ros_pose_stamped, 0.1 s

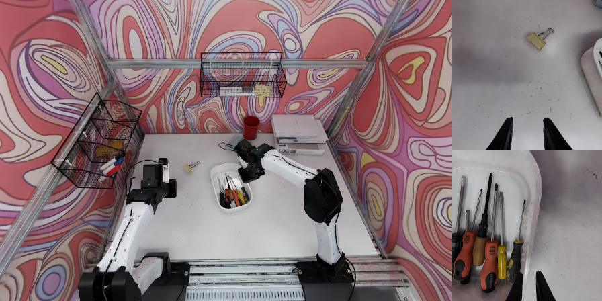R 365 -39 99, 20 7 -98, 38 -93 1, 14. L 296 296 164, 63 -1 -78, -1 -100 1, 30. Camera -129 68 898, 64 -1 -77, -1 -100 0
right_pose: {position: {x: 0.3645, y: -0.0394, z: 0.0992}, orientation: {x: -0.976, y: -0.193, z: -0.104, w: 0.016}}
right_gripper: {position: 0.0136}
left_pose: {position: {x: 0.2959, y: 0.2959, z: 0.1645}, orientation: {x: 0.943, y: -0.004, z: 0.334, w: 0.006}}
left_gripper: {position: 0.0304}

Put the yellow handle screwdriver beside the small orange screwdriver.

right_pose: {position: {x: 0.3700, y: -0.0148, z: 0.1018}, orientation: {x: -0.975, y: -0.184, z: -0.120, w: 0.020}}
right_gripper: {position: 0.0143}
left_pose: {position: {x: 0.2960, y: 0.2957, z: 0.1645}, orientation: {x: 0.942, y: -0.005, z: 0.335, w: 0.006}}
left_gripper: {position: 0.0302}
